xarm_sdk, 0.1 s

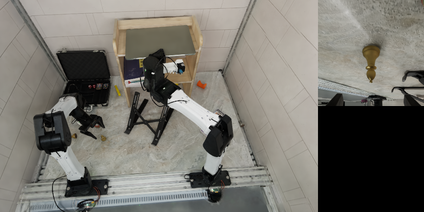R 444 -90 449, 95 -30 2, -1 3 100, 15. L 268 263 79, -25 -43 -86, 86 -51 1, 66. Camera -182 -38 956, 56 -4 -83, -7 -100 0
right.set_servo_cartesian([443.6, -90.1, 448.9, 88.7, 1.4, 72.5])
right.set_gripper_position(140)
left.set_servo_cartesian([268.1, 263.0, 78.8, 179.6, 30.3, 58.9])
left.set_gripper_position(605)

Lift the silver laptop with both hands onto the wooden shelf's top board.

right.set_servo_cartesian([451.7, -85.8, 435.0, 88.9, -0.1, 72.0])
right.set_gripper_position(0)
left.set_servo_cartesian([267.9, 263.0, 78.7, 179.7, 30.2, 58.9])
left.set_gripper_position(600)
